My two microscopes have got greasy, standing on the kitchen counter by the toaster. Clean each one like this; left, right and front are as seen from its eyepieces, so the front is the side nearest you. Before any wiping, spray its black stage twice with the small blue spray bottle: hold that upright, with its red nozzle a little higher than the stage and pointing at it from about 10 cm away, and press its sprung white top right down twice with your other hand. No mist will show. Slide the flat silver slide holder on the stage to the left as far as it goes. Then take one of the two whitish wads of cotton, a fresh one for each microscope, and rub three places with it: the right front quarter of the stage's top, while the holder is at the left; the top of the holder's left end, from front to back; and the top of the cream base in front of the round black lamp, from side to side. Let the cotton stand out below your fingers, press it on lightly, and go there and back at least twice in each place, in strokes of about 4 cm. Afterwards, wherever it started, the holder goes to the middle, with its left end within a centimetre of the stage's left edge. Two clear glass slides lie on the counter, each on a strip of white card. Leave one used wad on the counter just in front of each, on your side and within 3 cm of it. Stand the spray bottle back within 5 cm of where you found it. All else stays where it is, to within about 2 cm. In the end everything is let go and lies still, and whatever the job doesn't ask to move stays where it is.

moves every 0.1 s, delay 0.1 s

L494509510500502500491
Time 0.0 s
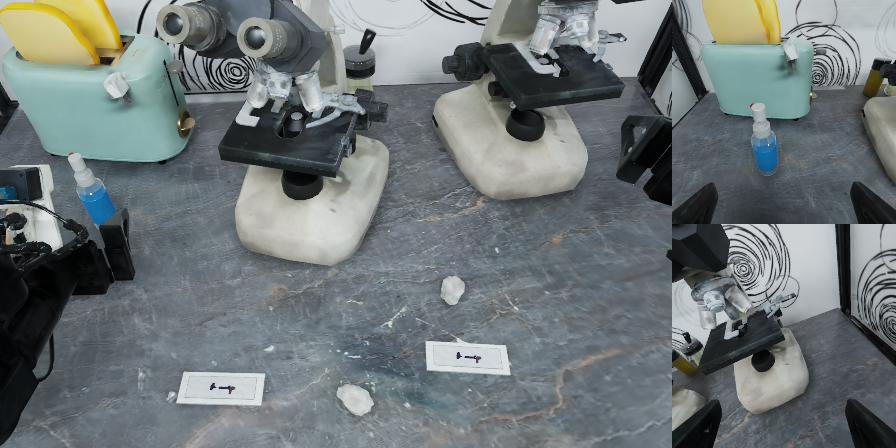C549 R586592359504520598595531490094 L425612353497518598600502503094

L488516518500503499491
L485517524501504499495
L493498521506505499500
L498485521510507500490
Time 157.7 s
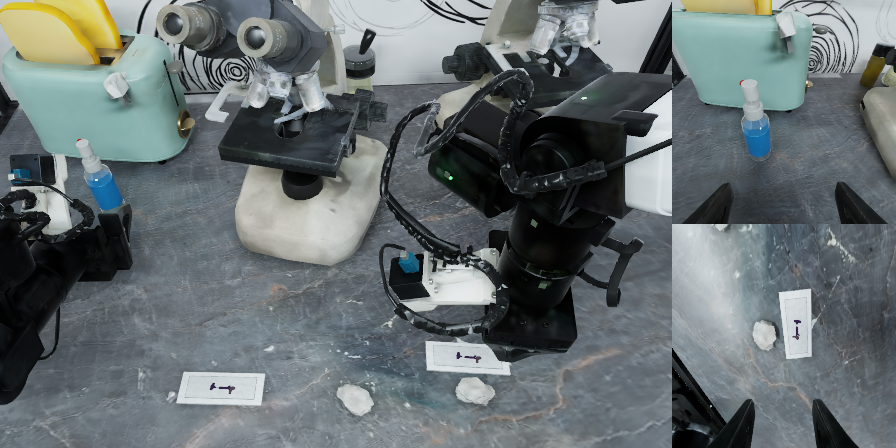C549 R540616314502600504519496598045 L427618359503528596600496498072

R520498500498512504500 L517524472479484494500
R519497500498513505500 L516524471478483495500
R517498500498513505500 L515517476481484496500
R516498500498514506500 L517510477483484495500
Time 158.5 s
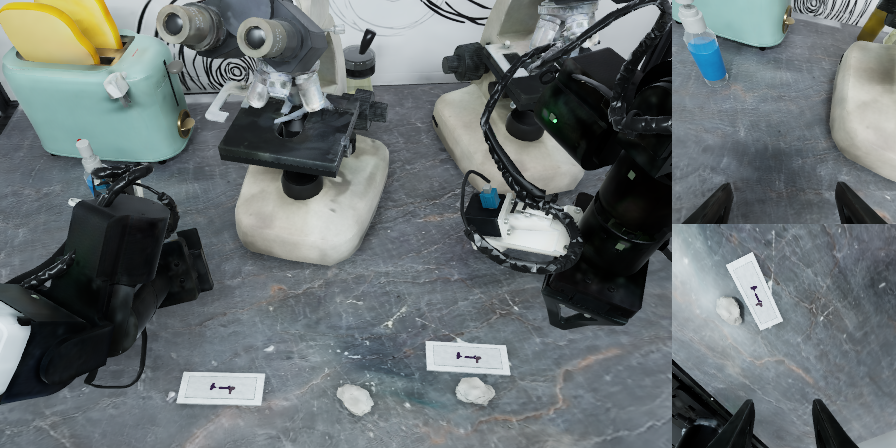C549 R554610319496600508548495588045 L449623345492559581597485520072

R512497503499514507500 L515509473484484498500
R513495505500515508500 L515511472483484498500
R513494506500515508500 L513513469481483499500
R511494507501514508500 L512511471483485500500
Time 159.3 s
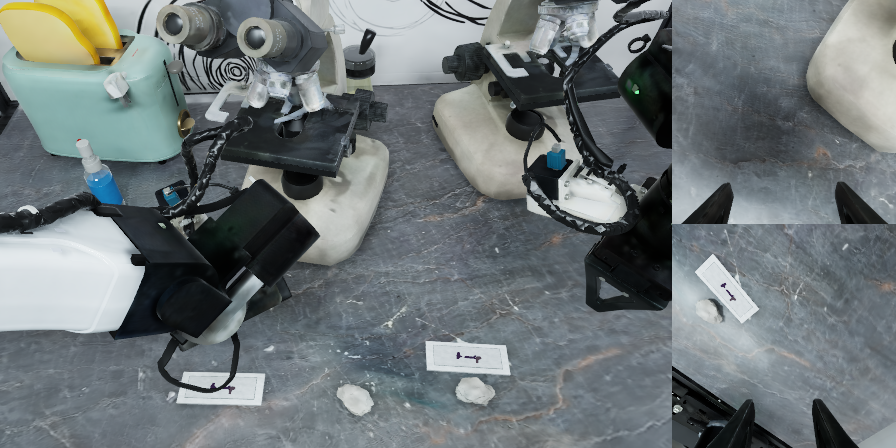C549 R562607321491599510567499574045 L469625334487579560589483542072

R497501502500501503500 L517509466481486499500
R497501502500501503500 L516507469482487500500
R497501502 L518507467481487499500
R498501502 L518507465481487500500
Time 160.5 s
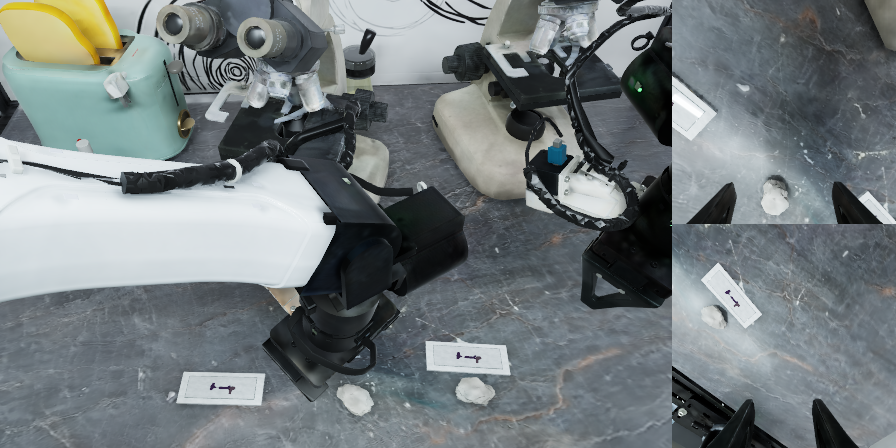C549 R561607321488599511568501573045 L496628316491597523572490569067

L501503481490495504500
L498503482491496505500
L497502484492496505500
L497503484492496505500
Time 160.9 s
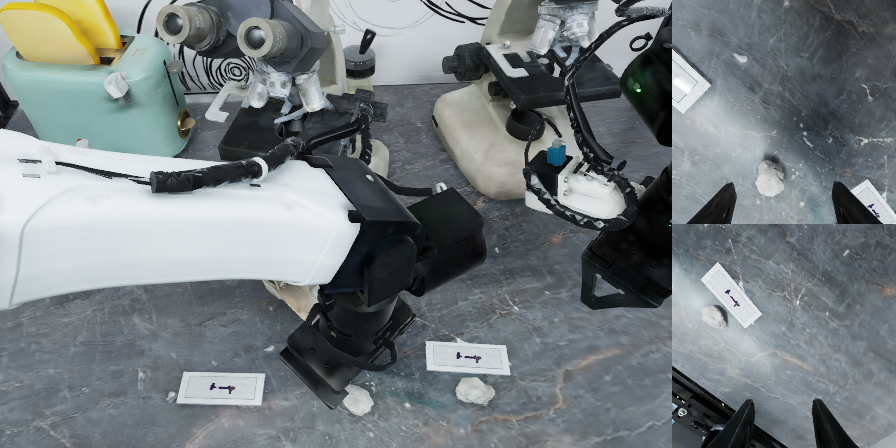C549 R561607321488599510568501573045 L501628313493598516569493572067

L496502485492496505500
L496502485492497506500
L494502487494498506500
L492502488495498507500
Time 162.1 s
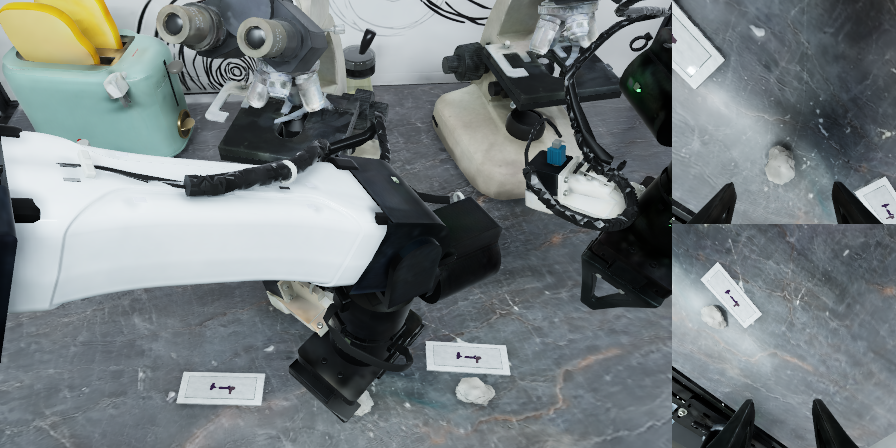C549 R561607321488599510568501573045 L501629310490599509566500575067

hold
hold
hold
hold
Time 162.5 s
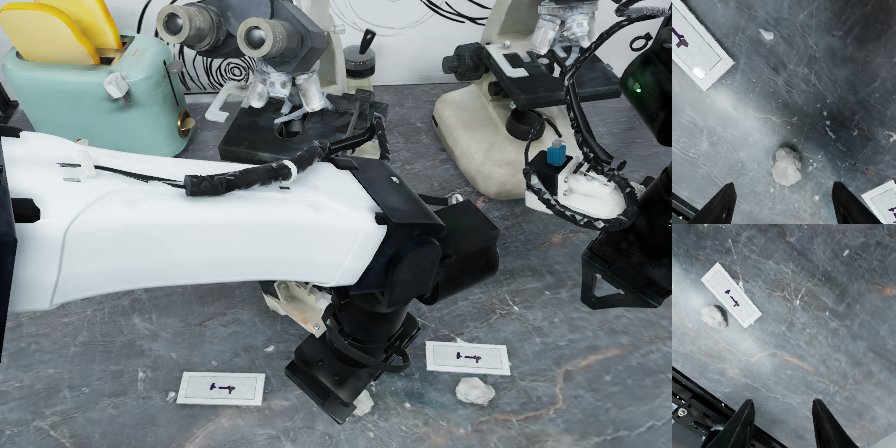C549 R561607321488599510568501573045 L500629309488599508566502575067

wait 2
L502510500501502499500
L503521500501505499500
L503526500501505500500
L500529499500505501500
L500526500500504501500
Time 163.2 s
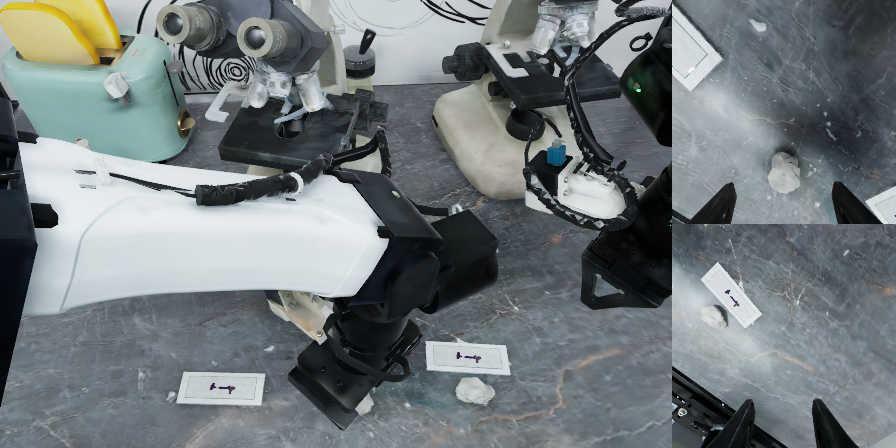C549 R561607321488599510568501573045 L501633309489599508567501574067

L499523500500503500500
L499516500
L499512500
L498508500
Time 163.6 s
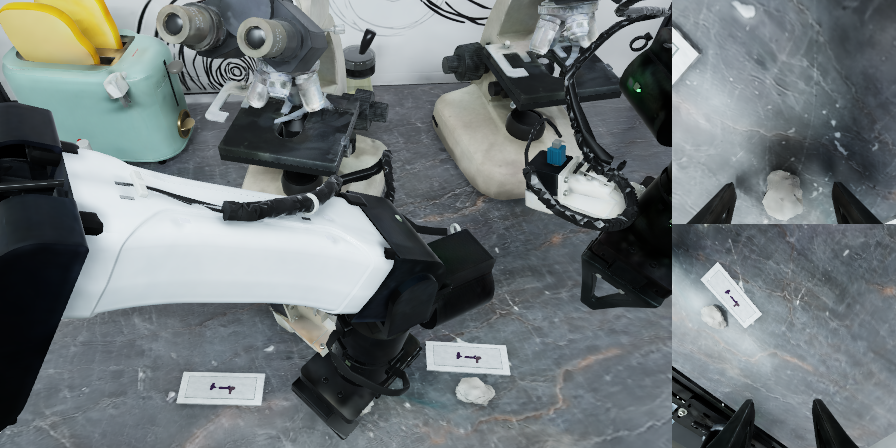C549 R561607321488599510568501573045 L501638309490599509568501573067

L497507499
L496507499500502501494
L496507499500502501494
L496506499500501501488
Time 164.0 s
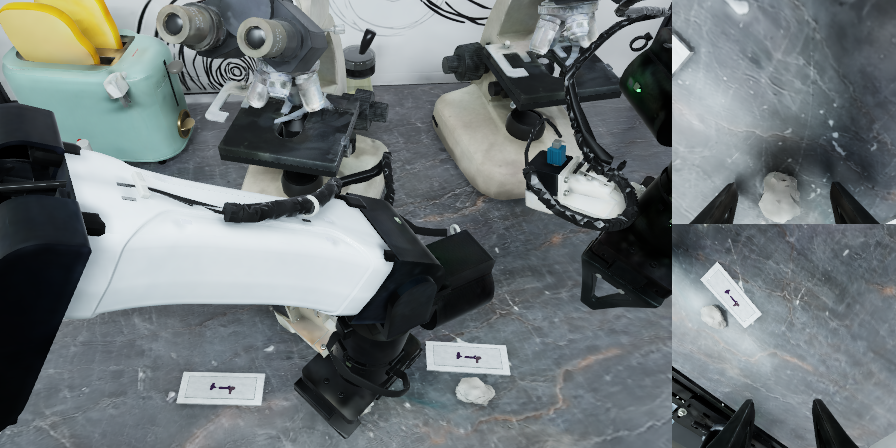C549 R561607321488599510568501573045 L501639309490599509569501573062

L498504500500501501488
L499502501500501501488
L499501500500500501488
L499501500500500501488
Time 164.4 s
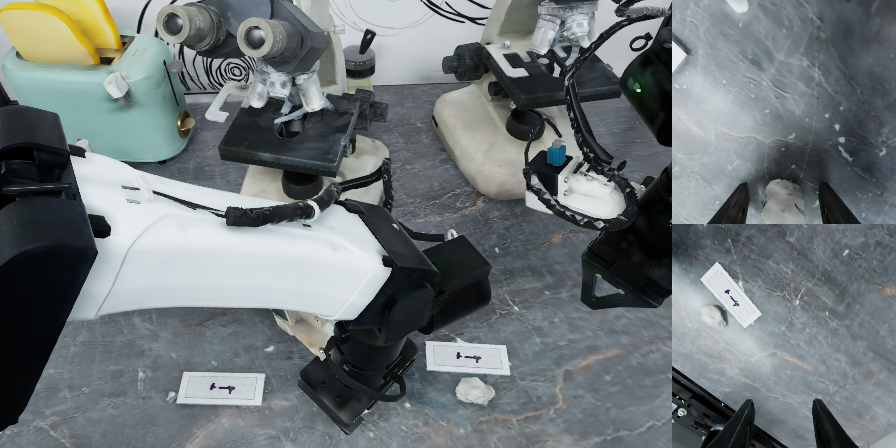C549 R561607321488599510568501573045 L501640309490599509570500572044

L498501500500500501488
L498501500500500501488
L498501499500500501488
L498501499500500501488
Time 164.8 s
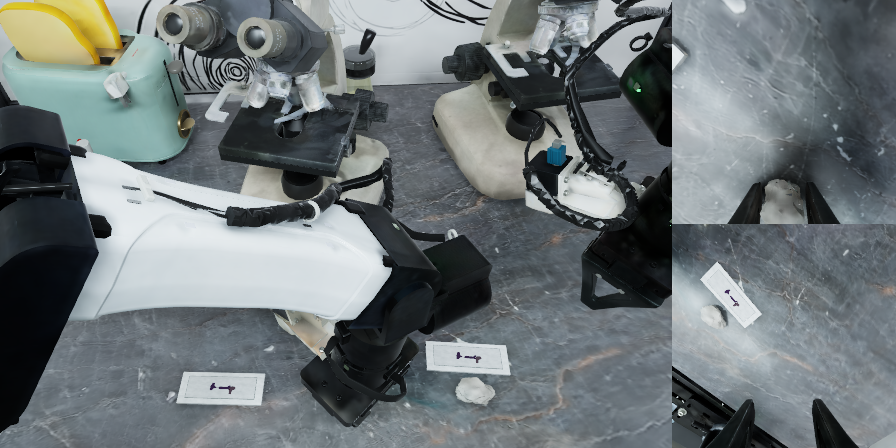C549 R561607321488599510568501573045 L501640309490599509570500572028

L498501499500500501488
L498501499500500501488
L498501499500500501488
L498501499500500501494
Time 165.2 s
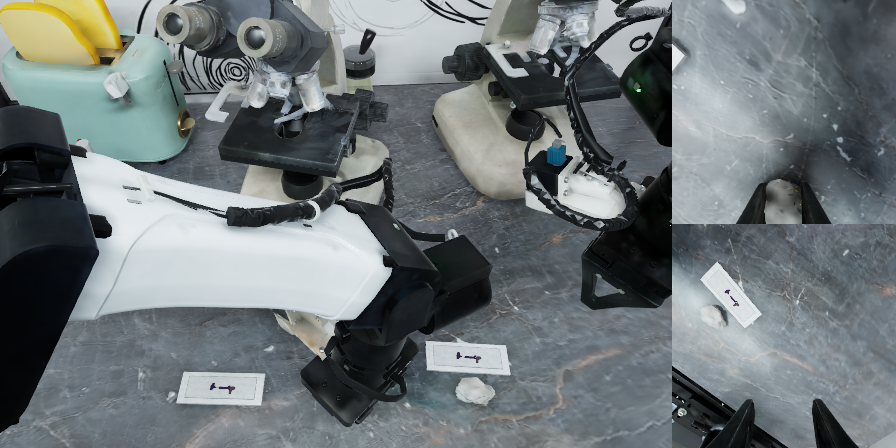C549 R561607321488599510568501573045 L501640309490599509570500572022

L498500499500499501494
L498487499500500501494
L498473499500500501504
L499460500
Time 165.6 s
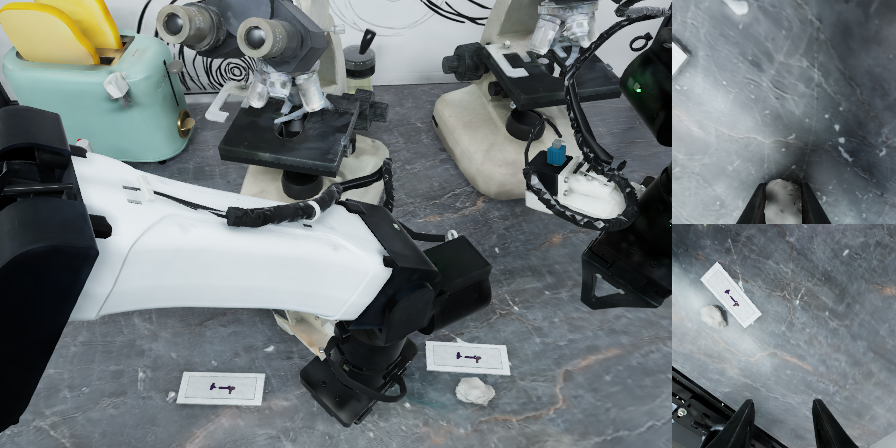C549 R561607321488599510568501573045 L500639309488599509570502572022

L504448502
L506454503502499496500
L504464502502499496500
L502475502502500496500
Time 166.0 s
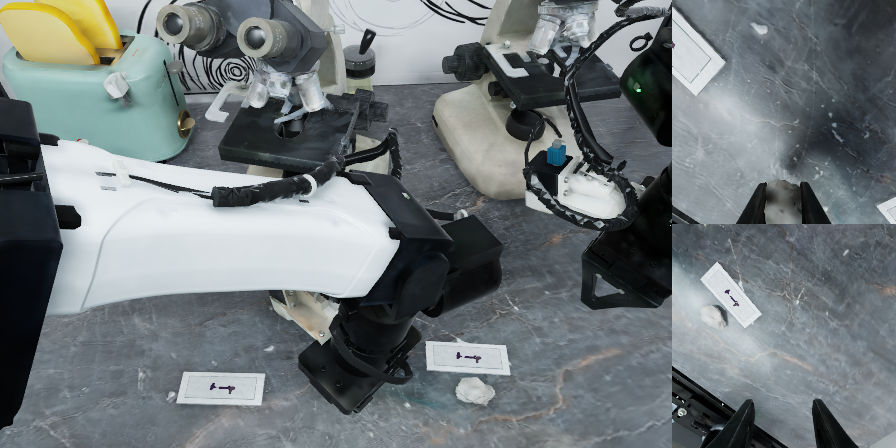C549 R561607321488599510568501573045 L500632308485599507570505572022

L504480502502500495500
L507481504503500494500
L507481504503499494500
L507482504503499495500
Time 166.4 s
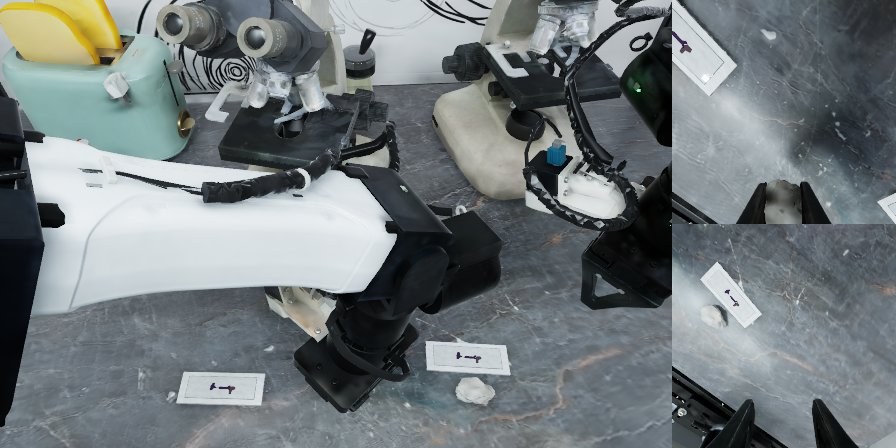C549 R561607321488599510568501573045 L499630308485599507570506572022

L506487503502500496500
L504494502
hold
hold
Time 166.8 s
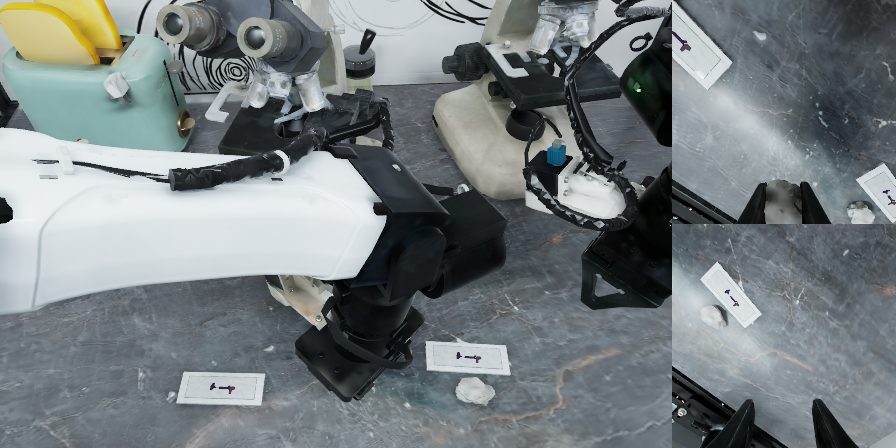C549 R561607321488599510568501573045 L501626309489599509570501572022

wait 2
L500499503506505503500
L500496505512510506500
L499493507517515508500
L499491509519517509500
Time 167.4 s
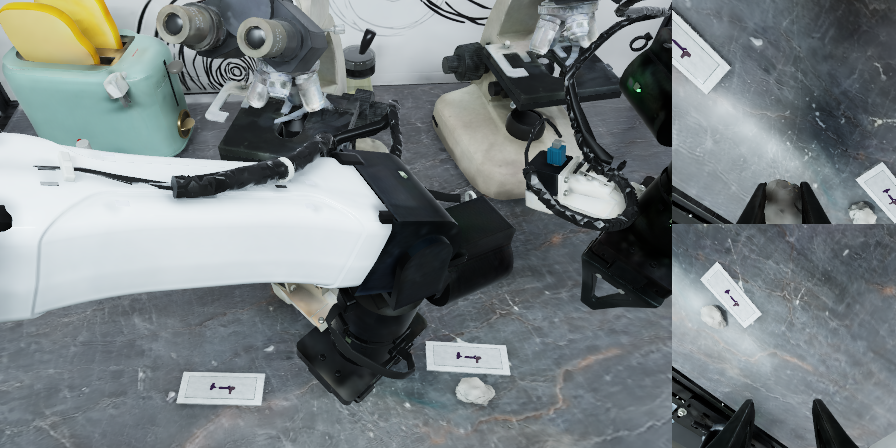C549 R561607321488599510568501573045 L501625309487598515573499568022

L497490513520518510500
L495489515521518510500
L495490515522518510500
L495490514522518510500
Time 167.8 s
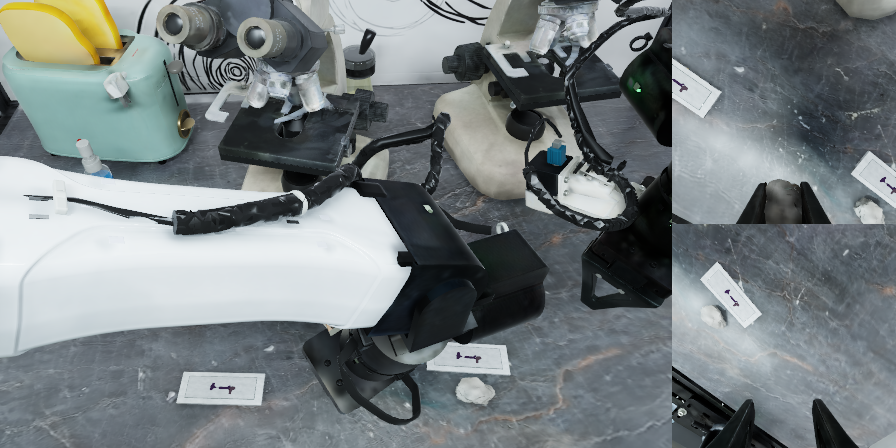C549 R561607321488599510568501573045 L501622310482592534584496554022

L497489515523518510500
L498489515523518510500
L499488516523519510500
L500487516524519510500
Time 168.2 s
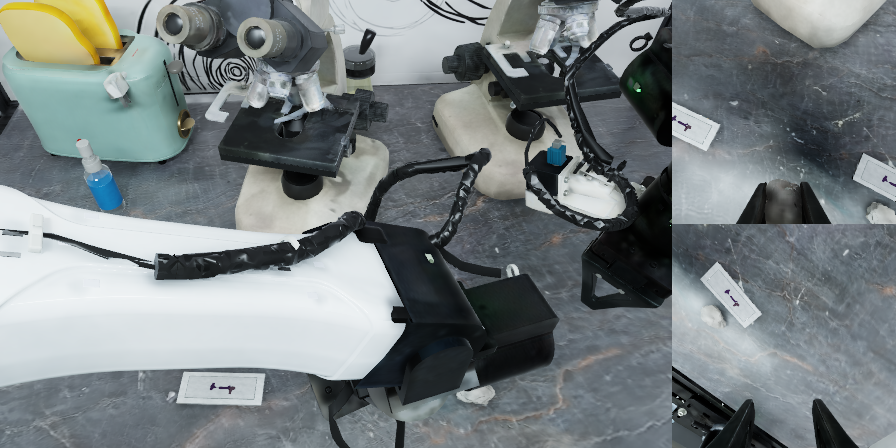C549 R561607321488599510568501573045 L500620313482580557594497535022

L501486516524519509500
L502485516524519509500
L502483516524519509500
L504482516524518509500
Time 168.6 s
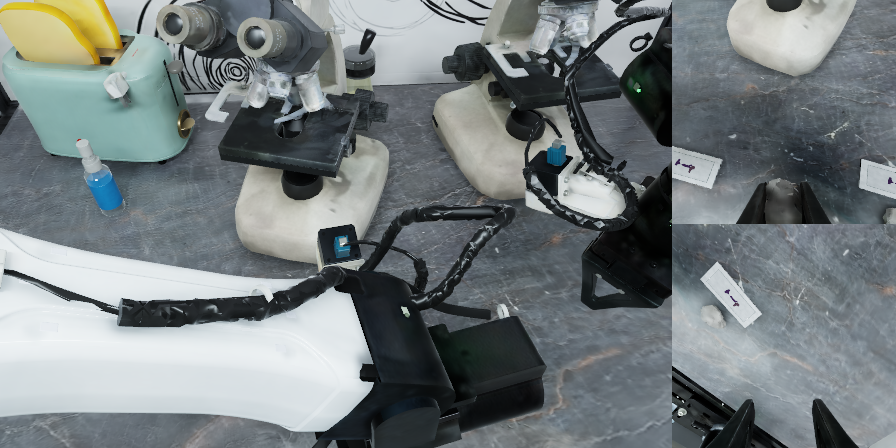C549 R561607321488599510568501573045 L499617315487566574599502516022

L505479516524518509500
L506478516525518508500
L505475517525519508500
L506472518525519507500
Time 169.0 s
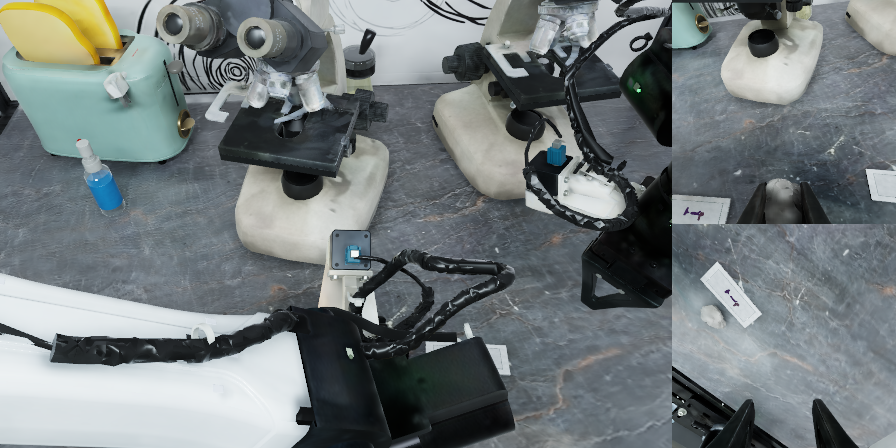C549 R561607321488599510568501573045 L498614318495552585599511500022

L508465520525518507500
L509460523525517506500
L508453528525517505500
L505447530525517505500
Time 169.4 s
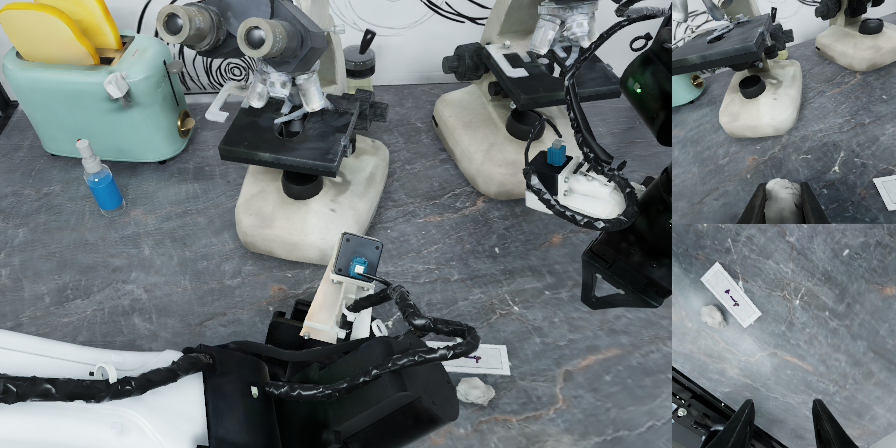C549 R561607321488599510568501573045 L498608322509535593596524482022

L505438533525518504500
L507432533524520504500
L508434538523520504500
L509440542522520504500
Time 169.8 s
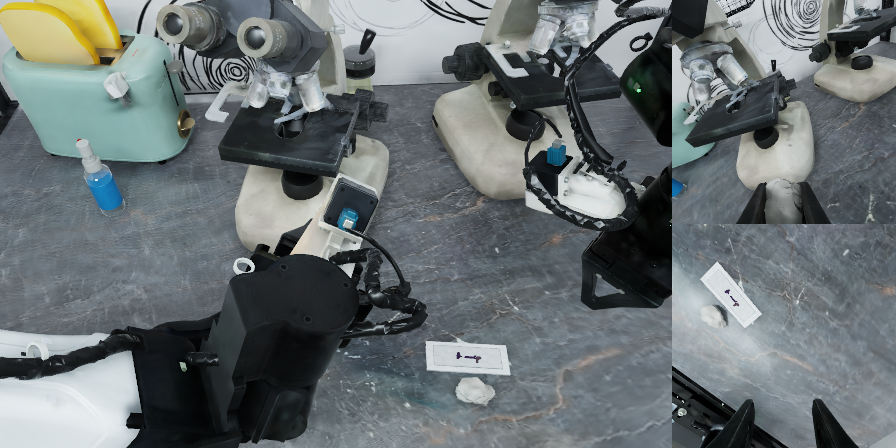C549 R561607321488599510568501573045 L496594333520518596590536475022

L512460543517517503500
L516473541512514501500
L520480527509511498500
L519488524506509497500
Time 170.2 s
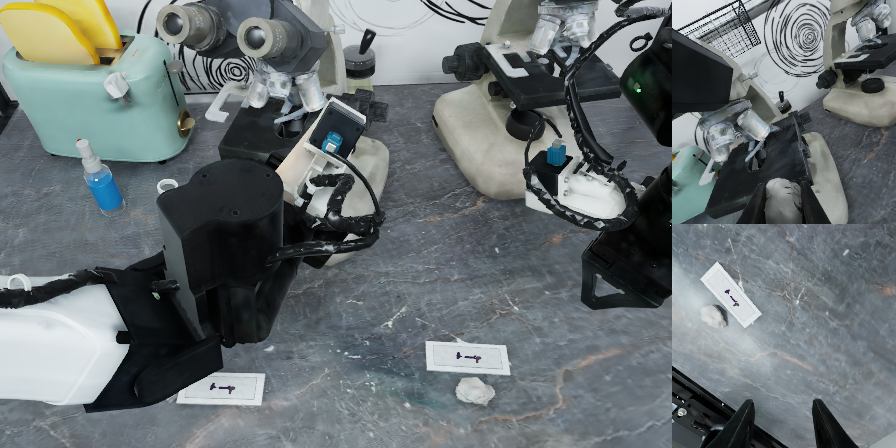C549 R561607321488599510568501573045 L495585347528509596585544471022

L515490523506507496500
L511489526505505495500
L508488523505504494500
L508487513505504494500
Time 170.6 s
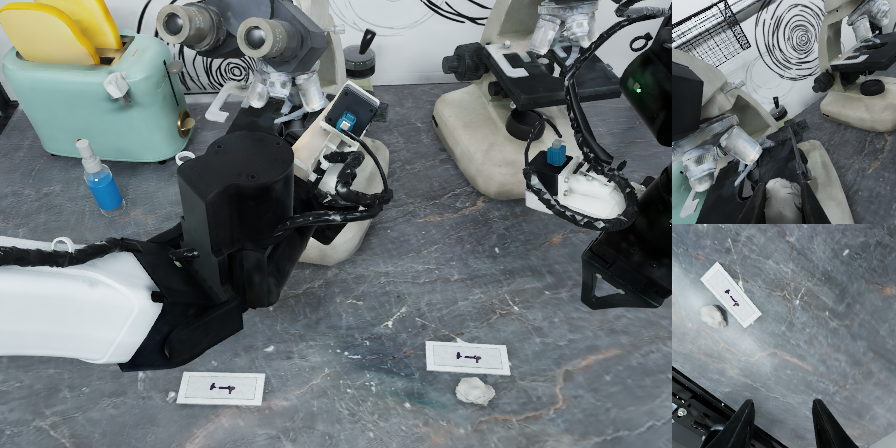C549 R561607321488599510568501573045 L497586354531510594583546468022

L507487507505504494500
L506493504505503495500
L505497505505502495500
L504500505505502495500
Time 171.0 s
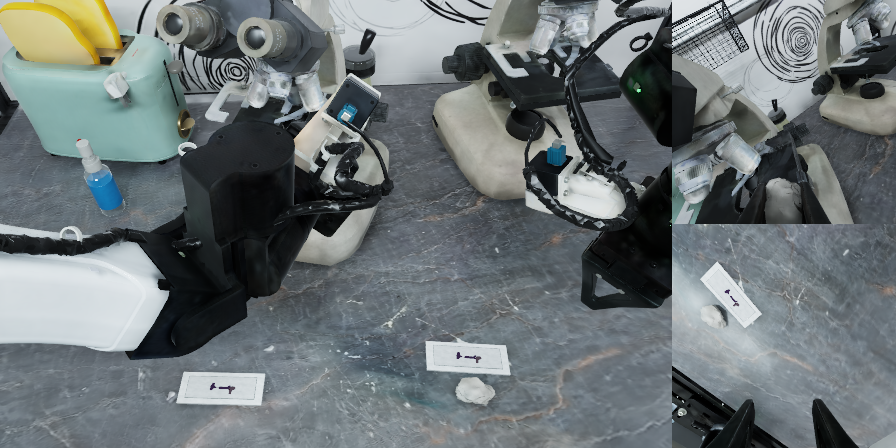C549 R561607321488599510568501573045 L498586356533509594583545467022

L503498504505502495500
L502498503505502495500
L501500502505502495500
L501504502504502496500
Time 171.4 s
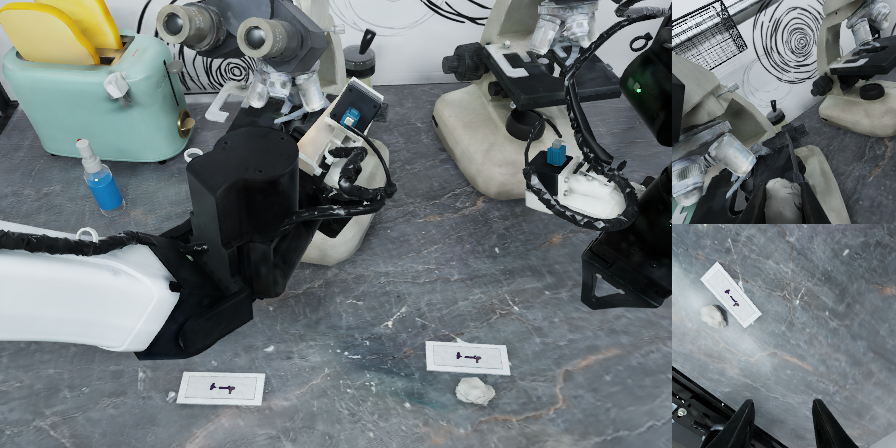C549 R561607321488599510568501573045 L499587356533508594583545467022

L500507502504502497500
L500505502504502497500
L500501502504502496500
L500500502503502497500
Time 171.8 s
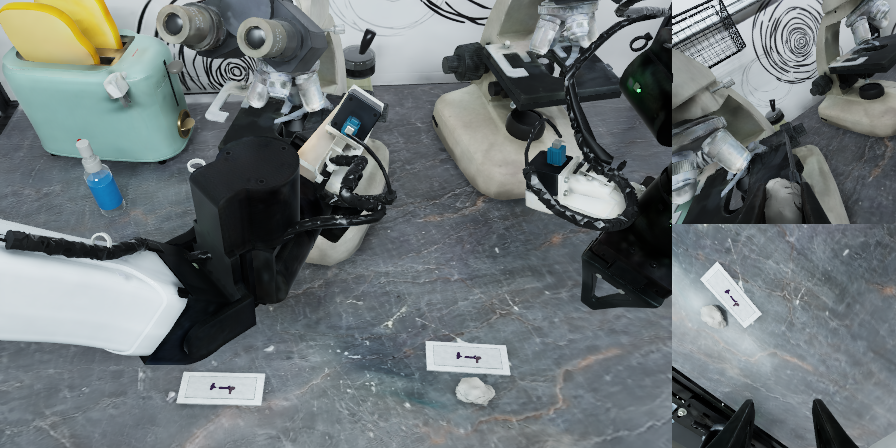C549 R561607321488599510568501573045 L499589357533507594583544468022

L500500501503502497500
L499500501503502497500
L499500501503502497500
L499500501503501497500
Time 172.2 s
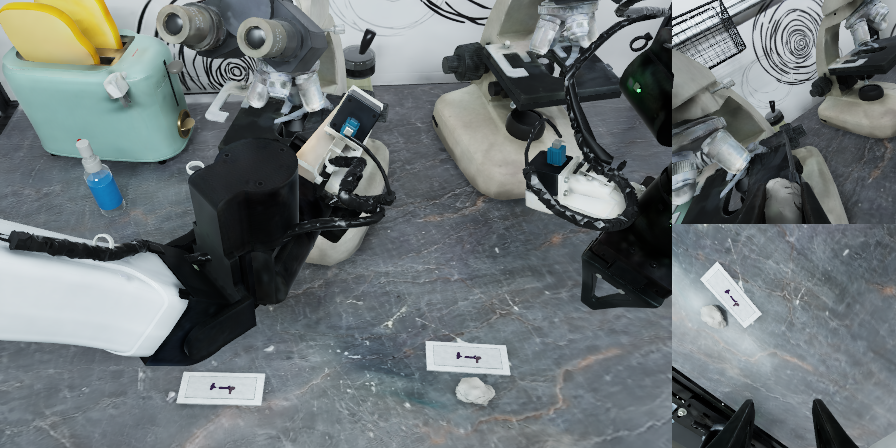C549 R561607321488599510568501573045 L499589357534506594584544467022

hold
L500502501
L500505500
L500505500
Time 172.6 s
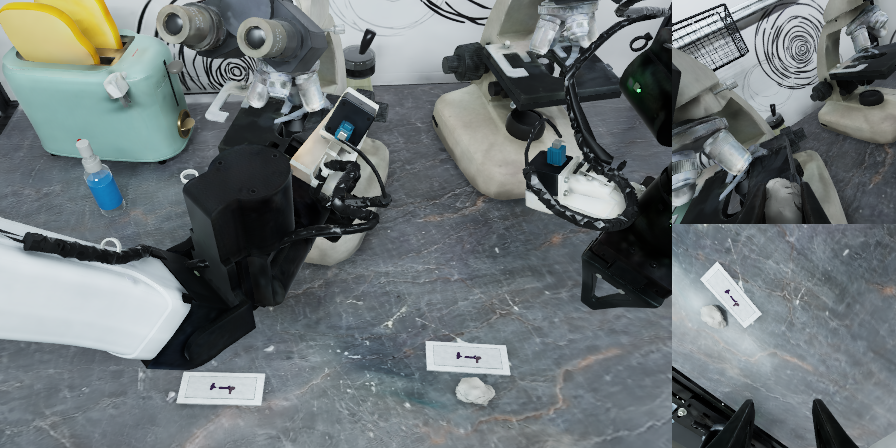C549 R561607321488599510568501573045 L499589357534502594585542468022

L500505500
L500505500
L500505500
L500505500
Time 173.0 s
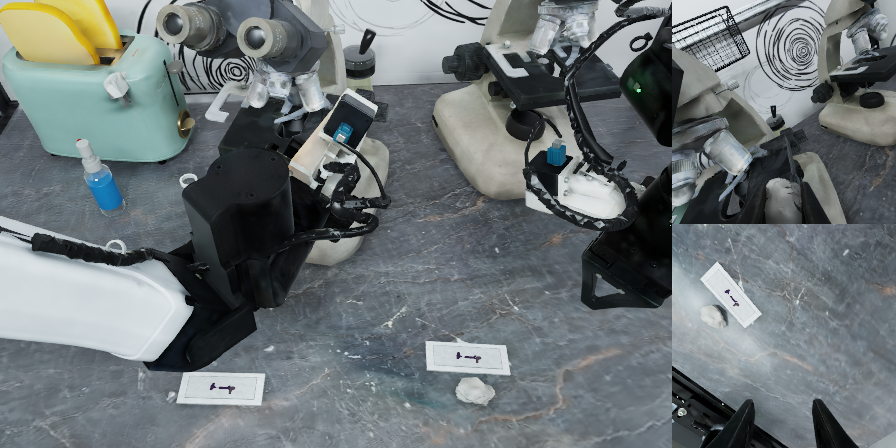C549 R561607321488599510568501573045 L499589357534501594585542468022

L500505500
L500505500
L500505500
L500504500
L500505500
L500505500
L500504500
L500504500
L489505503
L478505506
L467504508
L461505509498499503500
L471505506497499503500
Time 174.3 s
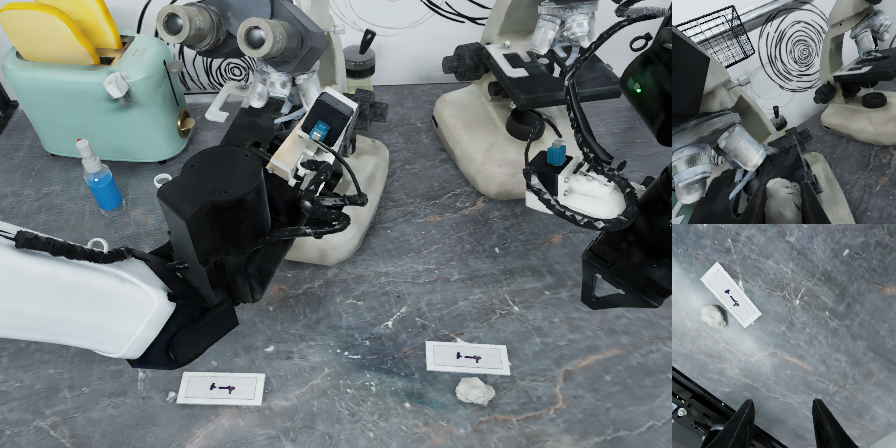C549 R561607321488599510568501573045 L494589359536500593585541467022

L485506502497499503500
L507505496498500503500
L519505492498499502500
L529505491498499502500
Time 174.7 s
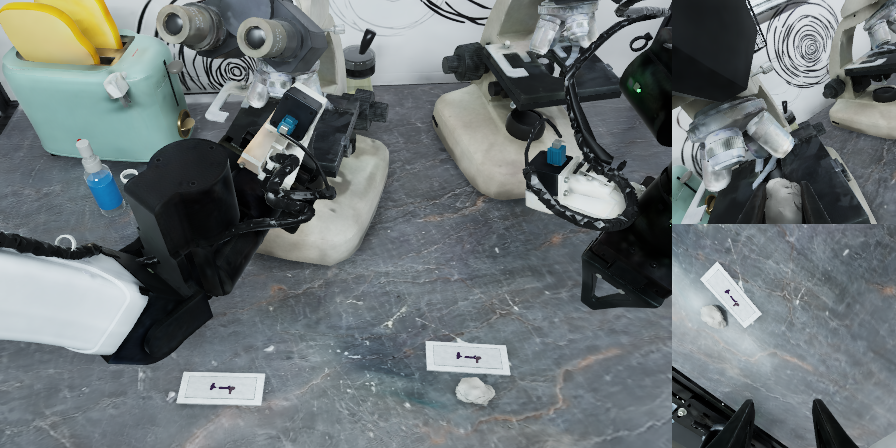C549 R561607321488599510568501573045 L489589360534501594585542469022

L537504489
L529505491498500502500
L516505494497500502500
L496505500497500502500
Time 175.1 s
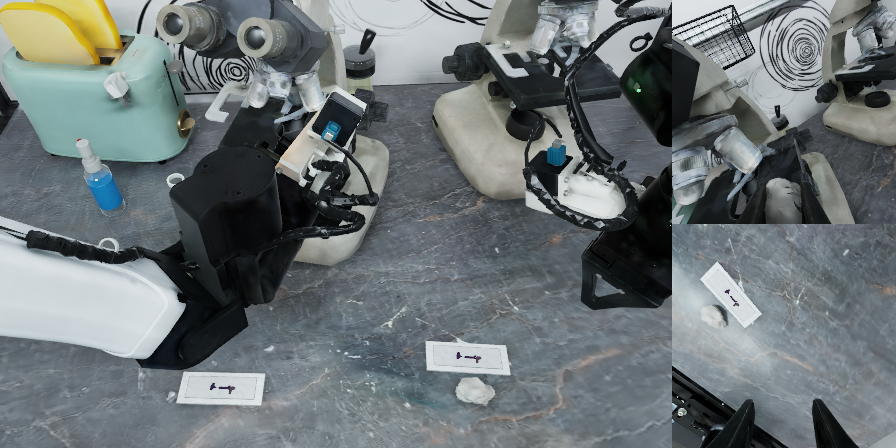C549 R561607321488599510568501573045 L497589358534500594585543469022

L484505503497501502500
L474505505497501502500
L466505506
L473506505497499502500
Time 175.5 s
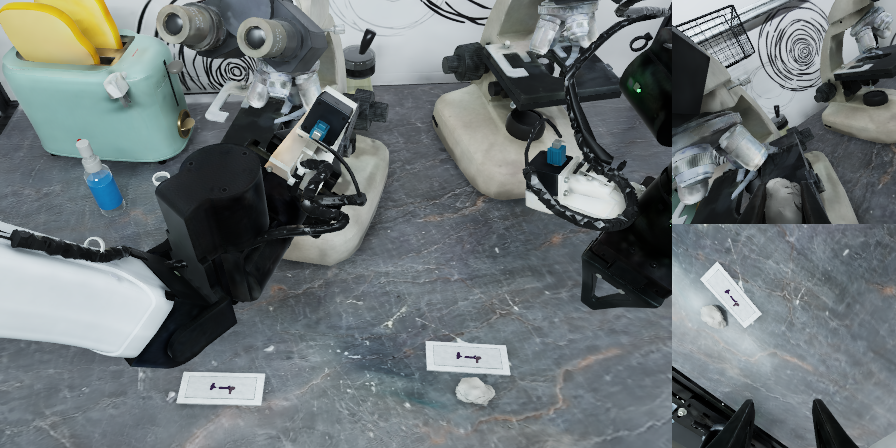C549 R561607321488599510568501573045 L494589359536501593584543467022

L485506502498499501500
L506505496
L519505493
L528505491
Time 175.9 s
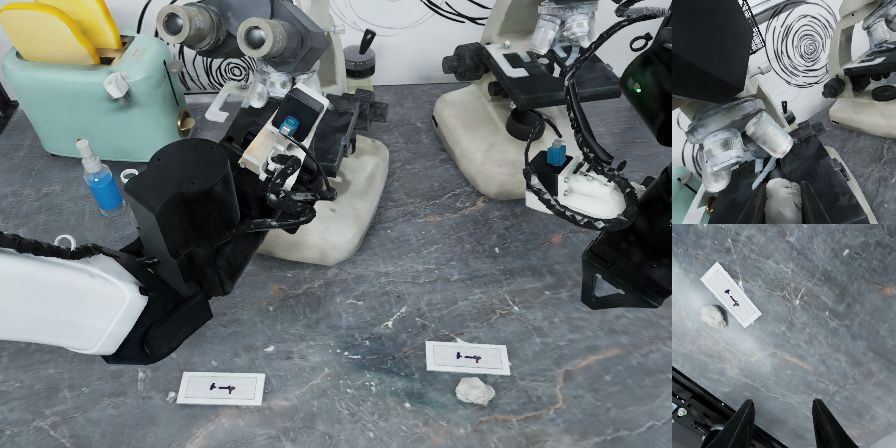C549 R561607321488599510568501573045 L489589360535501594584543468022

L536504489
L529505491497501502500
L517505494497500502500
L496505500497500502500
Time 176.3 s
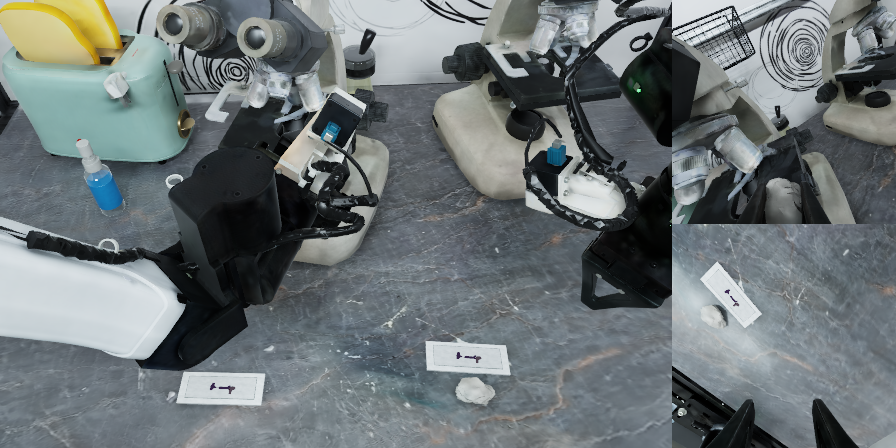C549 R561607321488599510568501573045 L497589358534500594585543469022

L484505503497500501500
L474505505
L466505506
L472506505497499501500
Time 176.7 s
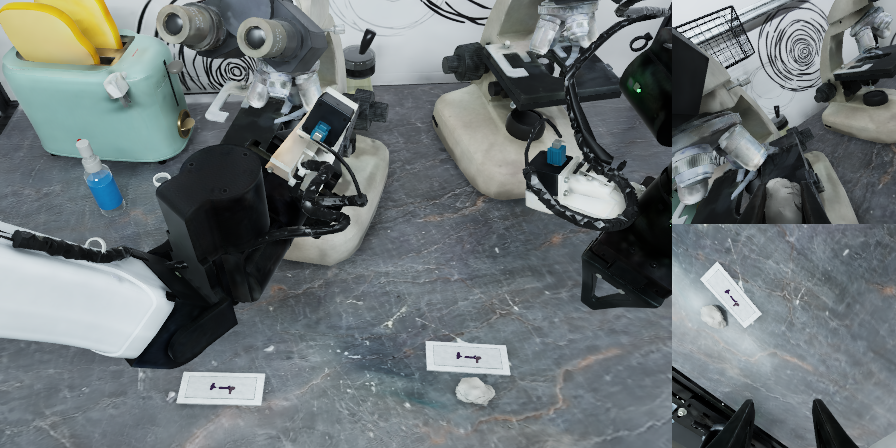C549 R561607321488599510568501573045 L494589359536500593584543467022

L485505502497499501500
L506505497497500501500
L519505493497499501500
L527505491497499501500
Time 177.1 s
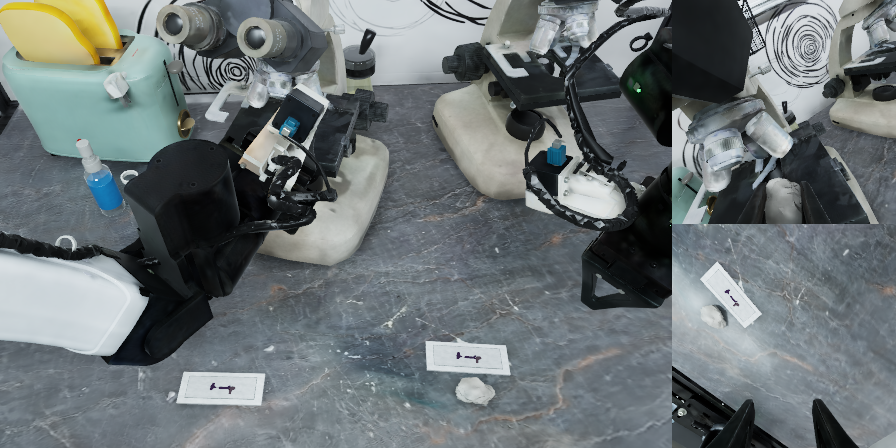C549 R561607321488599510568501573045 L489589360535501594584543468022

L531504491
L529505491
L519505494
L512505496
